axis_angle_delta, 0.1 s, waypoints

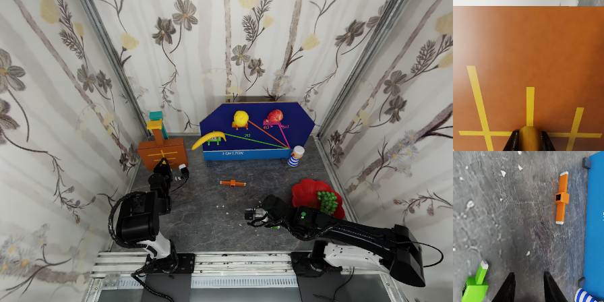R 189 -81 124, 53 33 -78, 82 0 57, 28. L 413 374 167, 99 14 -6, -6 -1 -100, 22. Camera -119 86 912, 63 -2 -78, -1 -100 1

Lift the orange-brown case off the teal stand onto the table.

right position: 0.1 0.0 0.0; rotation: -0.67 0.61 0.42 0.2; gripper: 2.7
left position: -4.3 0.0 2.4; rotation: -0.70 -0.03 0.72 4.2; gripper: 0.0
